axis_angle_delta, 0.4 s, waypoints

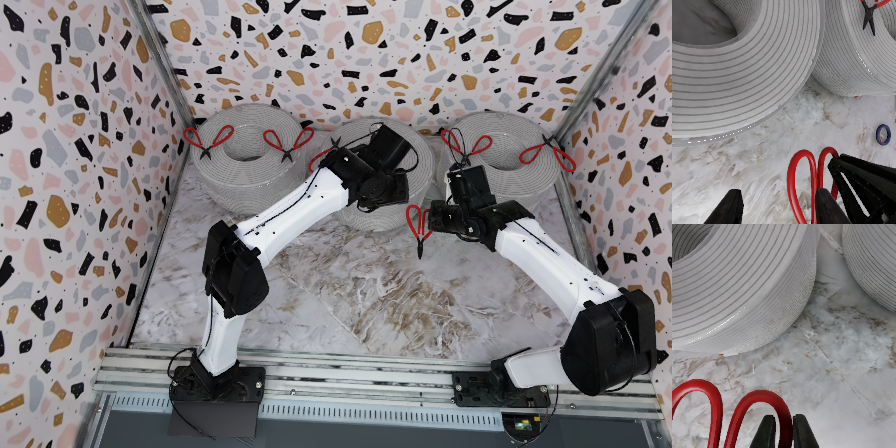R 349 -179 168, 56 16 -81, 0 -98 -20, 9. L 367 -73 228, 42 -43 -80, -9 -90 43, 42. Camera -147 48 931, 52 1 -85, 2 -100 0

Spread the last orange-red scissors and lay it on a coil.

right position: 1.8 1.8 2.0; rotation: 0.95 -0.27 -0.12 2.5; gripper: 0.0
left position: 0.2 0.2 0.0; rotation: -0.46 -0.56 0.69 2.4; gripper: 4.2
